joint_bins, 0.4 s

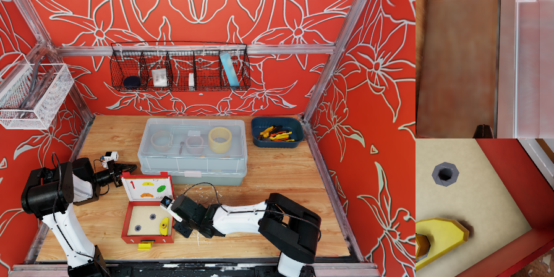R joints 65 98 48 -2 4 2, 188 61 35, 34 52 -78, 87 -49 4, 0. L joints 18 115 40 52 78 -67, 383 255 87, 47 -88 -9, 4 -8 100, 0. Camera -132 -56 877, 64 1 -76, 0 -100 -1

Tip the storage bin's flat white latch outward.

120 98 112 115 128 127 35 128 128 128 128 128 128 1
